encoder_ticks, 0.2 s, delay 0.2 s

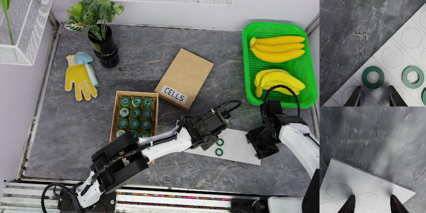R joints 2 90 47 -54 -1 67, 217 -297 18, -9 0 -100, -91 -41 8, 49. L joints -59 122 84 -23 -3 -6, 264 -122 18, 26 -38 -89, -79 -61 2, 37. Camera 43 53 901, 34 2 -94, 6 -100 0
2071,3072,2588,1438,2042,2813,49,1374,3436,2999,1784,2019,1980,37

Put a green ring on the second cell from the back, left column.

2072,3075,2584,1435,2042,2816,50,1370,3433,3020,1797,2000,1979,38
